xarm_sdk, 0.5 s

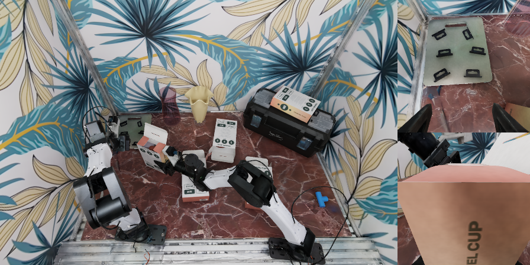R 301 279 109, 36 93 -3, 93 -36 -1, 56. L 347 471 146, 68 8 -73, 9 -100 -2, 73. Camera -135 55 883, 61 6 -79, 10 -100 0
right.set_servo_cartesian([301.5, 279.1, 109.4, -166.9, -88.0, 55.7])
right.set_gripper_position(529)
left.set_servo_cartesian([346.9, 470.7, 146.4, -178.4, -42.8, 4.2])
left.set_gripper_position(687)

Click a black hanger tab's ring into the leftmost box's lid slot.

right.set_servo_cartesian([301.5, 279.1, 109.2, -167.5, -88.0, 56.3])
right.set_gripper_position(512)
left.set_servo_cartesian([388.0, 521.7, 90.4, -176.8, -63.8, 28.3])
left.set_gripper_position(696)
